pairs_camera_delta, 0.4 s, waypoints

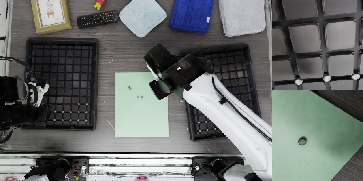R 100 -14 556, 0 9 100, 86 -51 5, 7. L -330 80 541, -1 9 100, 99 13 0, 19. Camera 609, 1 -7 -100

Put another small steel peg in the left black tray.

R: position x=+160 y=+70 z=-31 rotation rx=+0.3 ry=+0.5 rz=+11.4 grip=-7 | L: position x=+156 y=-28 z=-6 rotation rx=-0.2 ry=+2.3 rz=+31.8 grip=+1
